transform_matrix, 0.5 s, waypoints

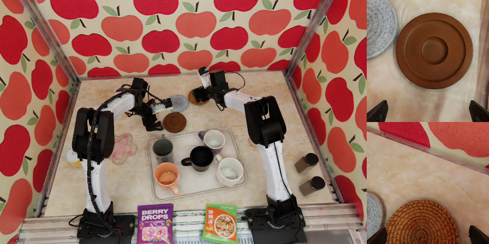R 593 -86 51, 69 38 -62, 47 -88 -1, 91. L 429 120 44, 11 -46 -88, -97 -23 -1, 92. Camera -135 20 890, 54 -1 -84, -4 -100 -2
right matrix: 0.547 0.472 0.691 0.593 0.281 -0.881 0.380 -0.086 0.788 -0.013 -0.615 0.051; gripper: 0.091
left matrix: 0.196 -0.974 0.113 0.429 -0.858 -0.226 -0.461 0.120 0.475 -0.007 -0.880 0.044; gripper: 0.092

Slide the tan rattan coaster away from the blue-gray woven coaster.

right matrix: 0.501 0.499 0.707 0.600 0.288 -0.867 0.407 -0.072 0.816 -0.001 -0.578 0.052; gripper: 0.092
left matrix: 0.180 -0.980 0.083 0.426 -0.844 -0.197 -0.499 0.109 0.506 0.020 -0.862 0.035
